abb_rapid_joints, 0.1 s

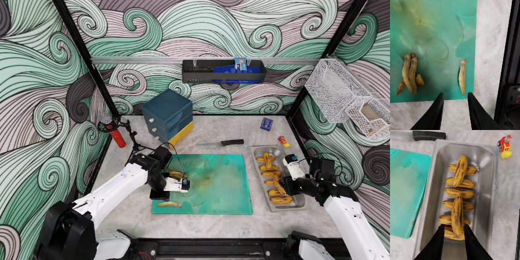R joints -15 56 37 -42 -14 -23, 242 -325 109, 52 12 -85, 21 -98 -1, 36. L joints -25 79 54 -61 12 66, 195 174 91, -4 -21 -98, -100 4 3, 41. Camera -58 58 799, 65 0 -76, 0 -100 0
T_ROB_R: MoveAbsJ [-14.9,56.5,37.2,-42.1,-13.9,-22.7], vmax, fine, tool0;
T_ROB_R: g_MoveTo 35.7;
T_ROB_L: MoveAbsJ [-24.9,79.4,53.6,-61.0,12.3,66.5], vmax, fine, tool0;
T_ROB_L: g_MoveTo 41.1;

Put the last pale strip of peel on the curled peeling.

T_ROB_R: g_MoveTo 36.2;
T_ROB_L: MoveAbsJ [-27.5,76.2,52.0,-61.8,9.2,63.6], vmax, fine, tool0;
T_ROB_L: g_MoveTo 41.6;
